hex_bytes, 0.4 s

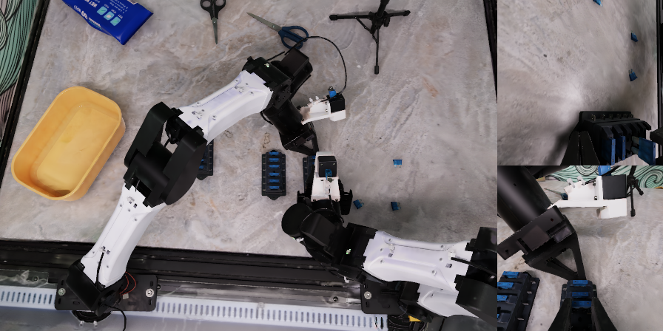R 121 782 241, 1 40 92, 100 -4 1, 17. L 118 826 297, 58 70 -42, 10 -57 -81, 0. Camera 845, -3 95 31, 100 3 0

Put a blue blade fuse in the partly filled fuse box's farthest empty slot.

7B280081F8057C77D9F977FE801803800800800FFF
